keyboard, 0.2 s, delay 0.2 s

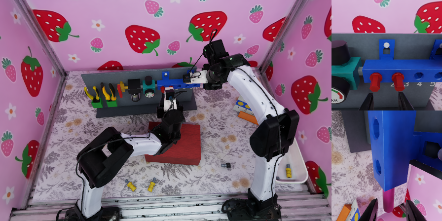R 184 660 587, -5 85 53, -9 -53 84, 38. L 13 681 516, -11 6 99, 99 0 11, 30. Camera 874, 1 84 55, 100 -1 0

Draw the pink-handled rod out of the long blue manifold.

R> x1 L> w6
